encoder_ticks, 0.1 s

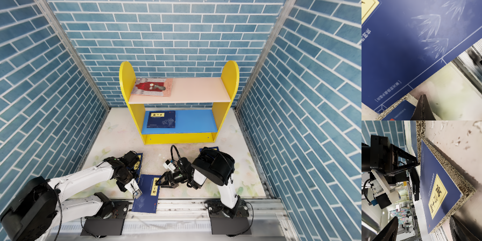R joints 51 116 24 66 -52 71, 111 46 43, -28 92 -28, 5 -28 -96, 67. L joints -31 73 28 -48 10 103, 114 204 18, -12 -12 -99, -70 71 0, 0. Camera -57 -58 801, 64 -1 -77, -1 -100 1
2632,3373,2322,2795,1453,2853,67,1693,2882,2371,1508,2158,3225,0

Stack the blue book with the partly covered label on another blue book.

2657,3316,2341,2744,1493,2871,68,1693,2882,2371,1508,2158,3224,0
